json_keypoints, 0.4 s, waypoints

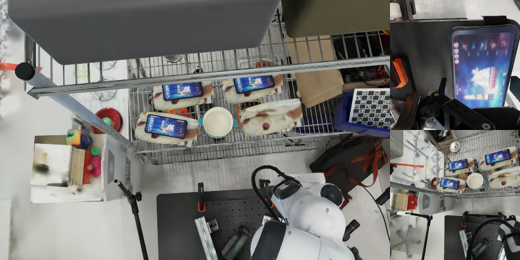R 268 -230 50, -13 0 -99, 4 -100 0, 88. Camera 339 165 1311, 19 0 -98, -1 -100 0
{"arm": {"points": [284.1, -229.8, 168.7, 266.2, -176.3, 49.8, 270.7, -284.4, 49.7]}}

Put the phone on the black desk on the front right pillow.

{"arm": {"points": [285.2, -232.6, 162.7, 265.3, -180.2, 43.6, 272.0, -288.2, 44.1]}}
